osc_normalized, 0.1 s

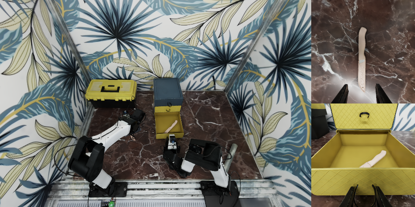R 280 -50 40, 98 4 -20, 4 -100 1, 31. L 323 206 90, 40 21 -89, 43 -90 -2, 41. Camera -105 59 902, 62 -2 -78, -1 -100 1

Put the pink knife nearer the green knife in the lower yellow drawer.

[0.000, 0.000, 0.000, 0.000, 0.000, 0.000, 0.49, 0.044, 0.020, -0.040, 0.000, 0.000, 0.000, 0.09]
